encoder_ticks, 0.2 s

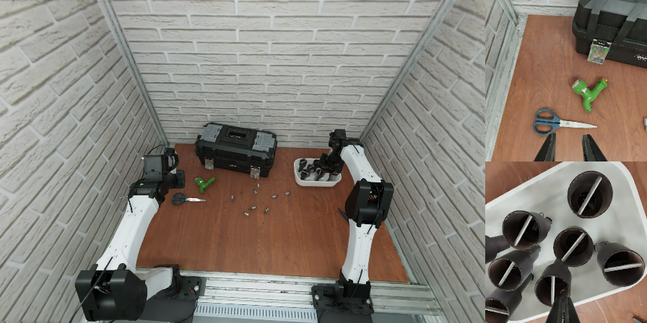R joints -2 131 123 -67 0 23, 507 -320 114, 25 0 -97, -40 -91 -10, 4. L joints 5 69 62 -37 0 1, 350 333 234, 71 6 -70, 7 -100 -1, 21. Camera -93 37 870, 64 5 -77, 6 -100 -1
2031,3534,3448,1282,2045,2305,4,2104,2832,2757,1624,2046,2054,21

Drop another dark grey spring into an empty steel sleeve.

2033,3534,3446,1297,2045,2311,0,2104,2832,2757,1624,2046,2054,21
